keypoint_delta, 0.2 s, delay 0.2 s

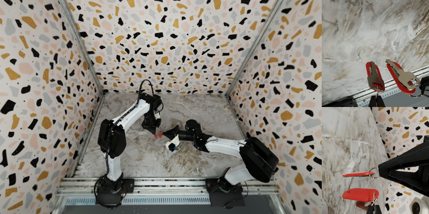R 41 715 393, -91 32 26, -22 -91 34, 2. L -22 712 400, 19 96 -22, 94 -24 -23, 2. Camera 874, 2 76 64, 100 -3 0

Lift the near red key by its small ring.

R489498503496490498499498494 L501489496500502506509500504
